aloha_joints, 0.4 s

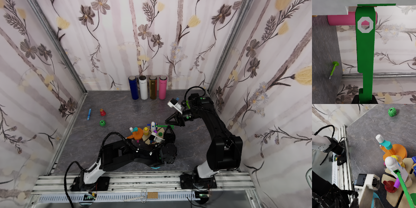R joints 4 88 78 -80 -65 -53, 249 -132 257, -6 90 -42, 82 -19 -54, 17. L joints -76 129 75 56 -74 -89, 268 -149 155, 100 -7 1, -1 0 100, 11. Camera -141 -59 877, 64 -1 -77, -2 -100 0
[-1.330, 2.260, 1.305, 0.971, -1.295, -1.560, 0.11, 0.065, 1.528, 1.361, -1.396, -1.131, -0.926, 0.17]

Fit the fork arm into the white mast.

[-1.330, 2.247, 1.305, 0.965, -1.297, -1.565, 0.00, 0.065, 1.528, 1.361, -1.396, -1.131, -0.926, 0.17]
